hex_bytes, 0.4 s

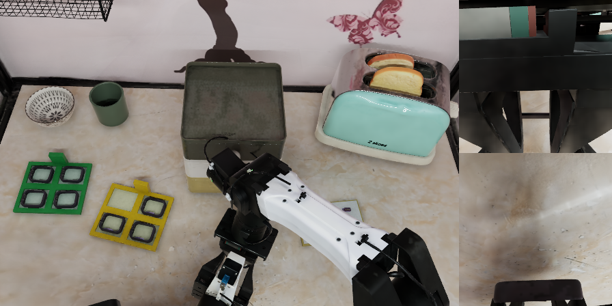R 31 788 265, -15 97 -20, 90 5 -43, 23. L 28 790 258, 41 19 89, 90 8 -43, 49. Camera 867, 1 84 54, 100 -2 0

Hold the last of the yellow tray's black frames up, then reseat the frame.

8028077FD800800800C377FA7FD7FE8007FD803A40
